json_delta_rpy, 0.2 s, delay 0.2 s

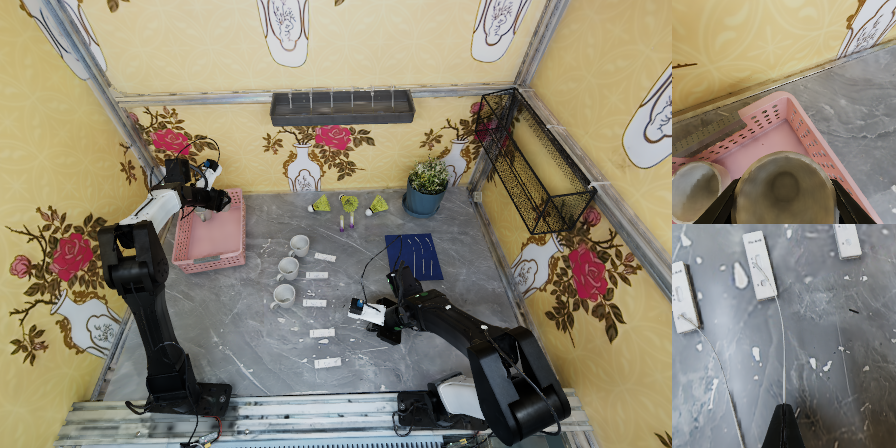R 185 -143 39, 7 53 -84, 99 -14 0, 1. L 566 351 135, 66 -22 -72, -31 -95 0, 61. Camera -141 -87 878, 63 5 -77, 5 -100 -3

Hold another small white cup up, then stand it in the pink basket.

{"right": {"position": {"x": 2.2, "y": 1.6, "z": -6.2}, "rotation": {"roll": 0.0, "pitch": -0.4, "yaw": 0.0}, "grip": 0.00}, "left": {"position": {"x": 1.4, "y": 0.9, "z": -16.5}, "rotation": {"roll": 0.2, "pitch": -1.0, "yaw": 0.0}, "grip": 0.63}}
